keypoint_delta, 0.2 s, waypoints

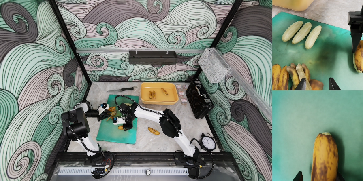R -84 857 345, -33 92 -20, -6 19 98, 41. L -212 796 433, 82 51 25, 31 -2 -95, 30. Camera 892, 0 76 65, 100 0 0

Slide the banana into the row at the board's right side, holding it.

R519484501447485519450474530 L517497472504496485508494495
